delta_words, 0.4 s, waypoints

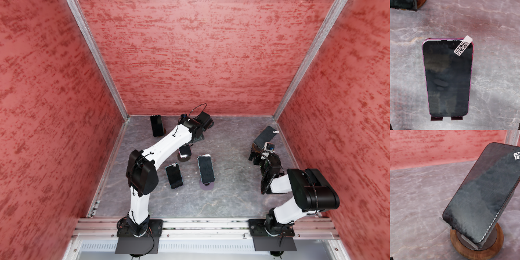R 388 771 487, 15 26 95, 99 3 -17, 95. L -35 673 501, -22 84 50, 93 3 36, 95. Camera 877, 1 77 64, 100 -1 0

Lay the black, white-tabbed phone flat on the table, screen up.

R right 0 L left 7 up 2 near 2 ccw 1 tipleft 2
